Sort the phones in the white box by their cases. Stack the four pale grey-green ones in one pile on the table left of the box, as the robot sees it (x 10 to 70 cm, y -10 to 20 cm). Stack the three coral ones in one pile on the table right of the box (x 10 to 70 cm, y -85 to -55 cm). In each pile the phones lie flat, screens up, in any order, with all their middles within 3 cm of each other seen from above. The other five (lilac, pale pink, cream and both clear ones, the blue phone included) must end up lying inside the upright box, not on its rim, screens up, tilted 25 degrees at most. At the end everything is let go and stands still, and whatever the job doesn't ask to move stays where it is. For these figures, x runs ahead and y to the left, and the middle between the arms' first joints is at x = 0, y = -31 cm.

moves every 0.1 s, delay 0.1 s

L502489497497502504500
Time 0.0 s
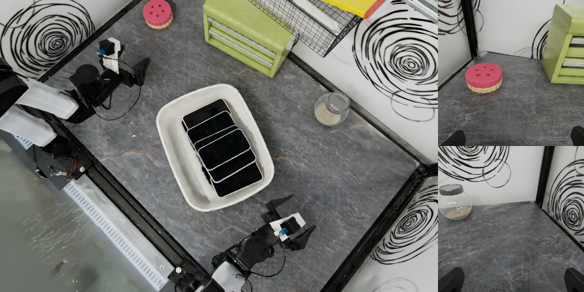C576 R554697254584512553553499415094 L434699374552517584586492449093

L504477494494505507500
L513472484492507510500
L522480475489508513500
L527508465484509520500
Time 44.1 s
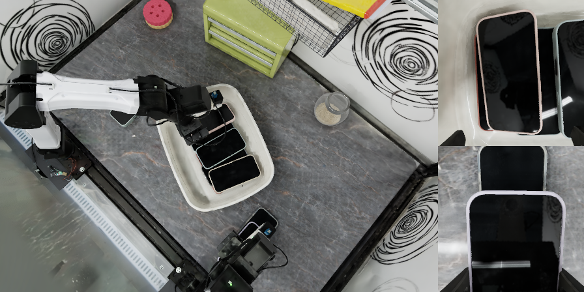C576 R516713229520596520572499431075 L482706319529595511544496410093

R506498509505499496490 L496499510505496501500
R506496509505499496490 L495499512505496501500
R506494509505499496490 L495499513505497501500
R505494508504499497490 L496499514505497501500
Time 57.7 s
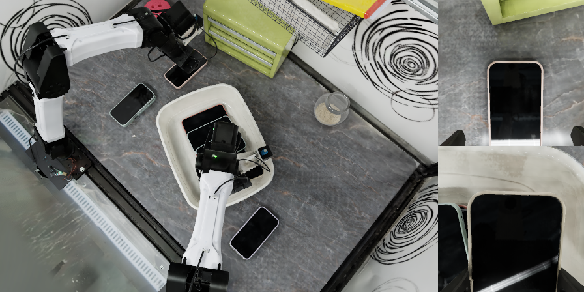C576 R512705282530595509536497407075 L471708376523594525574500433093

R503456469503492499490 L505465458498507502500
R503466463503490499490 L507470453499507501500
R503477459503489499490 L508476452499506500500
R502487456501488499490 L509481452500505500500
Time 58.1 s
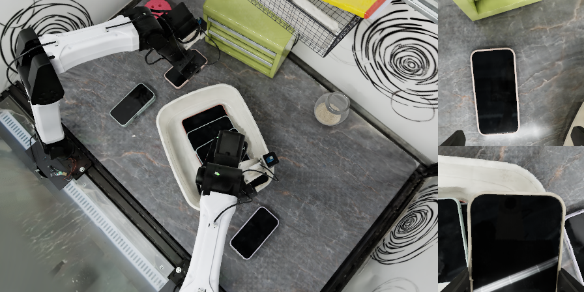C576 R514694273530595513542499409075 L474700365523595522569500428093

R502491458501487499490 L507488452500504500500
R503492461503486499490 L505494451499504501500
R503491463504486499490 L505496452499504502500
R503491463504485499490 L506495454500503501500
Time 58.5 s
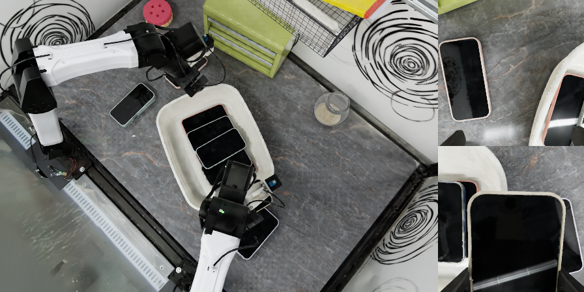C576 R515693257528595513551497414075 L478697351525595521564500423093

R502491464504485499490 L506494454500503500500
R502493464503484499490 L505494454500503500500
R501498464503484499490 L505493454500503500500
R500503465503483499490 L506493455501503500500
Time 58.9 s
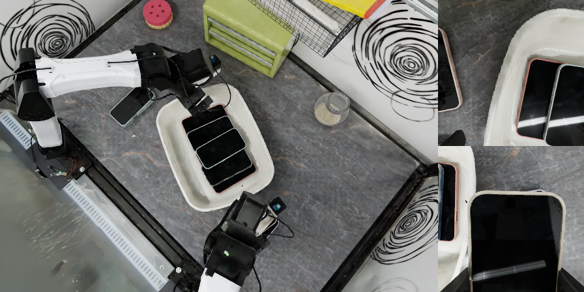C576 R517692245526595517558498419075 L482698338526595519560500420093

R499513471503483499490 L505494454501504500500
R498520478503483499490 L505494455500504500500
R498527490504486499490 L506495456500503500500
R500530501505489498490 L507495457500503500500
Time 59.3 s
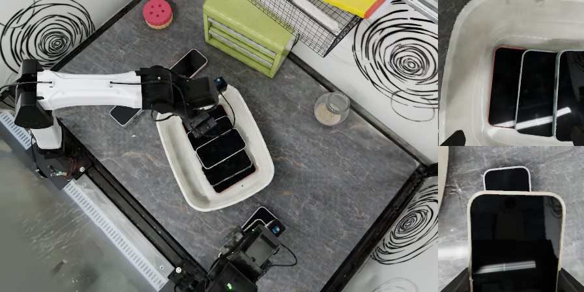C576 R517699231522596517567498425075 L485698321527595517554500416093

R503527509507492496490 L509496457501502500500
R506523513508495495490 L510499458501502500500
R509510515509497494490 L507503471
R510499515509498494490 L504509476501499503500
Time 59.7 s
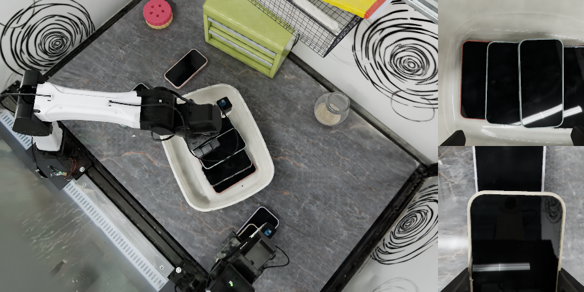C576 R515711228518597516572498430075 L489696307530594516550499414093

R510492515509499494490 L504510479501498503500
R507492513508499495490 L505508480
R505493511507499496490 L504507481
R504493510506499497490 L502509484
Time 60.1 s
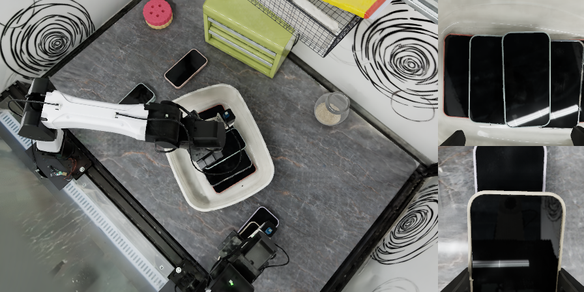C576 R516711229520596519572498431075 L490698302529594517551499414094

R503495508505499497490 L501510490
R502497506503500498490 L501511495
R501498503 L502513495
L501516496
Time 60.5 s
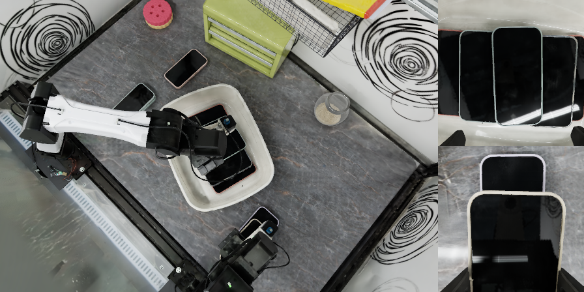C576 R518710231523594524572500431075 L491699299529594517552499414094

L500518495
L499518495
L500514495
L500511495
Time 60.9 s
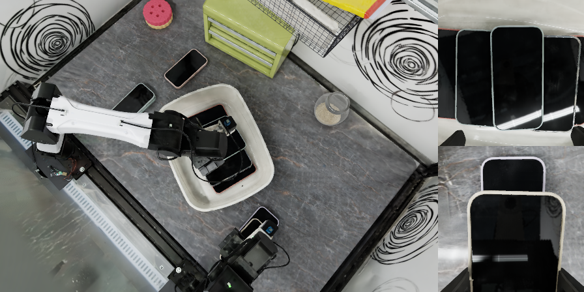C576 R518710232523594524572500431075 L491702298529594517552499415094

L499510496
L499509496
L498510496
L498509496
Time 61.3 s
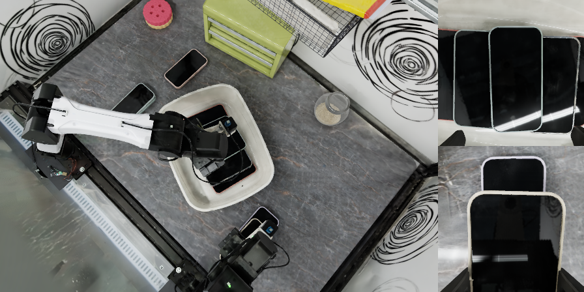C576 R518710232523594524572500431075 L491702298529594517552499415094

L498506498
L499502500
hold
hold
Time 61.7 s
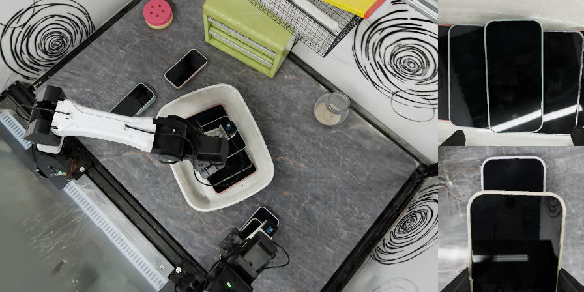C576 R518710232523594524572500431075 L491705297527595518552501414094

hold
R506500506500499500490 L507504505
R512500512500498500490 L514510509501500501500
R519500520500497500490 L523516512
R526498526501496499490 L530517516502501500500
R526497526504497497490 L527514516
R523498524506497495490 L522511513502501497500
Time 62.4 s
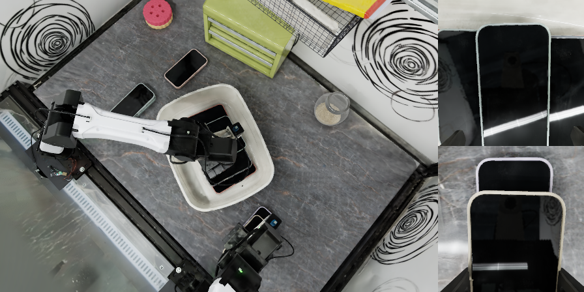C576 R520713235519596520573500432075 L496712299524595519552504415094

R516502516505498496490 L514509508501501497500
R511506511504498497490 L512507504501502497500
R507509507503498498490 L509507504500501497500
R504511503 L506509504
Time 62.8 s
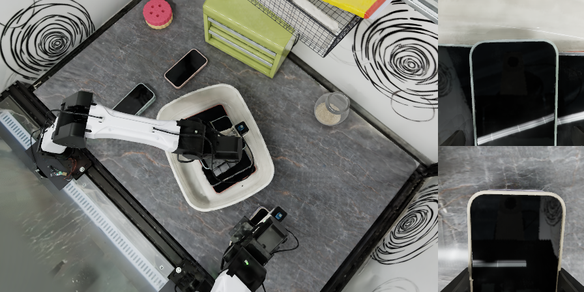C576 R524715239522595524574500433075 L499716301525595520552504415094

R503509502 L503509504
R504505503 L502507504
R504502503 L502504504
R503501502 L502503504
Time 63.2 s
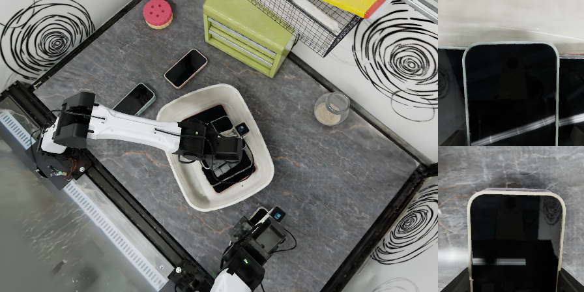C576 R525717239522594524574500433075 L499718301526595520552503415094

R502501501 L502502504
R502501501 L501502504
R502501501 L501502505
L501502504
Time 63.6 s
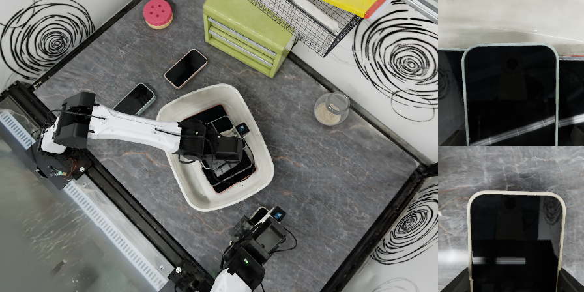C576 R525717240522594525574500433075 L500719301526594520552503415094

L500502502
hold
R500500500500500500519 L500502500500501501469
R500500500500500500519 L500502500500501501469
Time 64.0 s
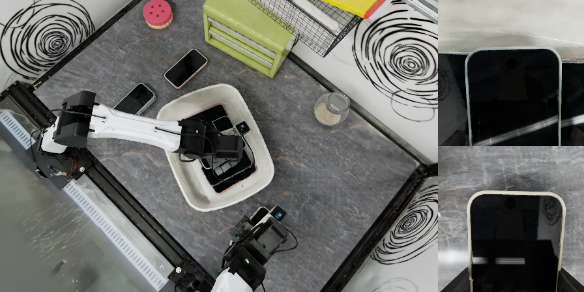C576 R525718240522594525575500434077 L500719302527594520551503414087

R500500500499500500515 L499501501500500501483
R499500498 L499501500500500501489
R498501498 L499501500500500501489
R498500498 L499501500500500501489
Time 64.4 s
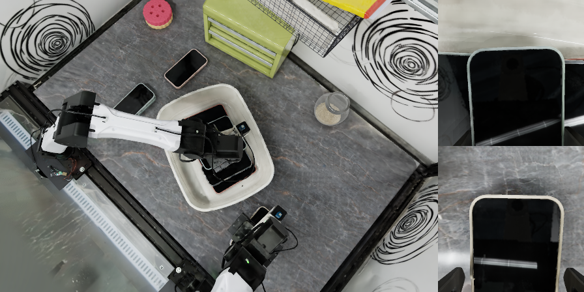C576 R526718240523594526575500434093 L500719302527594520551503414074

R499487498 L499488500
R499474498 L499476500
R500460499500502500500 L498463500
R499454499 L498449500
R493456501499505501500 L495442502500500497490
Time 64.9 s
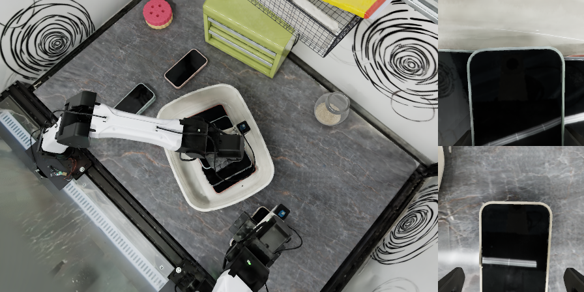C576 R527709241523594527575500434093 L499716302523595520551506414074

R487461503497508503500 L490439504500500496490
R479471512497510503500 L478443507499500496490
R475481518496512503500 L472438510499500494490
R473493523496514503500 L468437512499499491490
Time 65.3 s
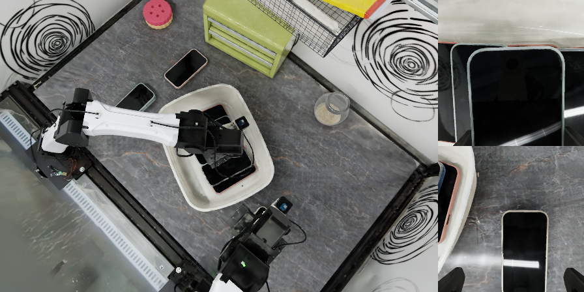C576 R523696247524593528574501432093 L495709304518596520550509414074

R476498525497517502500 L464443512499498491490
R479498527498518500500 L462455512499496492490
R480497529500519498500 L461465512499495493490
R481496532501519498500 L462471512499495492490
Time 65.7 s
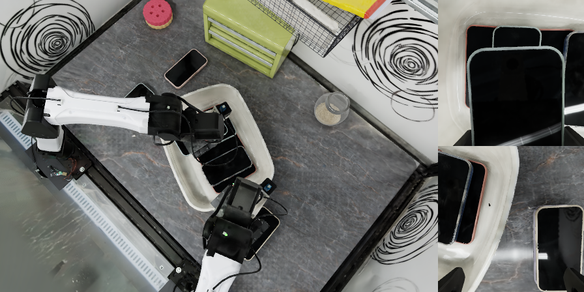C576 R513696257522595522569501427093 L483699309519596521553508415074

R481496532501519497500 L463472513499494491490
R482497532501518497500 L466472513499494489490
R482497532501518497500 L469472513499494488490
R482500531500517497500 L469474513499494488490
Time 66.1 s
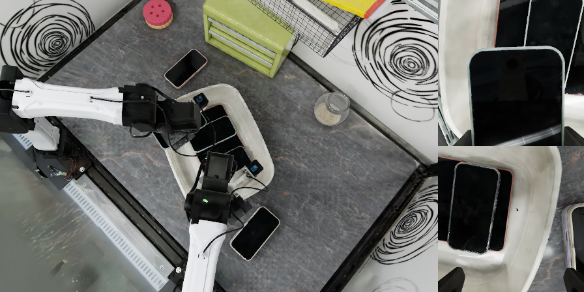C576 R505696269524595519560501420093 L468697314516596522557509418074

R482502531500517497500 L469477513499494489490
R483511528500514497500 L468479513499494489490
R484518524500511497500 L468480512499494490490
R491525514500508497500 L467481512500494490490
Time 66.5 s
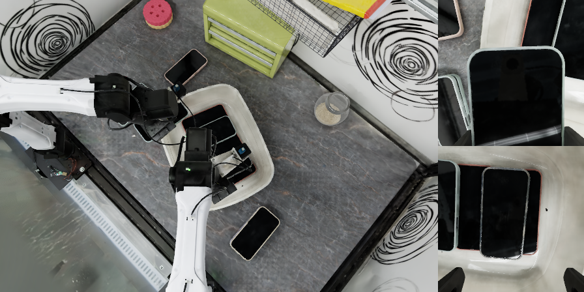C576 R497699280526595516551501414093 L455696319516596522563507422074

R497528509501506496500 L467481512500495490490
R502518505502505496500 L466483513500495491490
R504512500501503496500 L466484513500496491490
R503505500501502496500 L464487512500496492490
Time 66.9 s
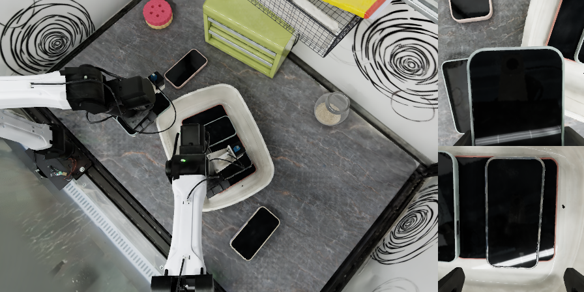C576 R495705284526595515547501412093 L443694325517596523568505427074

R503504498500502496500 L462490511500496493490
R503503496499502496500 L462494511500497494490
R503504495498502496500 L464498511500497494490
R503503495498501497500 L467505510501499494490
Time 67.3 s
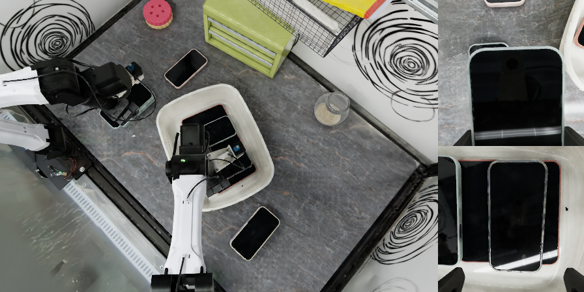C576 R495706284528595517546502411093 L430694330517596524573503432074

R502503496 L471511508501500494490
R502502497 L485506504501502494490
R501502498 L498507503502503492490
L507508503503503491490
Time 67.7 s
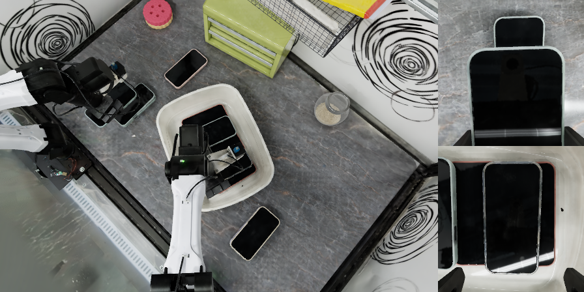C576 R496706284530594516546500411093 L418700332514597522576504435074

L506511503503502491490
L507507503503502491490
L511502504504501489490
L513499504505501489490
